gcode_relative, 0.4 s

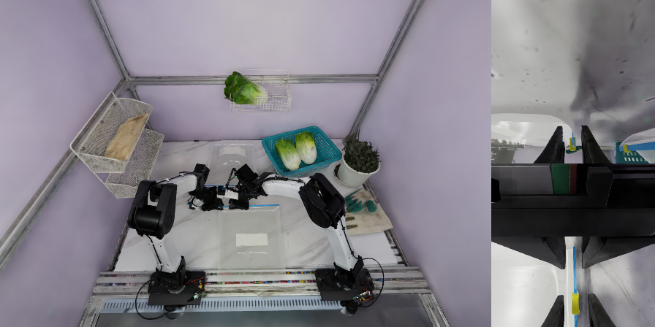R 301 116 39, 0 60 -80, 100 0 -1, 22. L 299 165 30, -1 -49 -87, 100 0 -1, 18. Camera -162 52 874, 65 0 -76, -1 -100 -1

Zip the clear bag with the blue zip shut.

T1 G91 G1 X0.0 Y0.0 Z0.0 A-0.1 B0.2 C-0.1 S8.8
T2 G91 G1 X0.6 Y0.4 Z-1.5 A0.0 B0.4 C0.0 S2.8
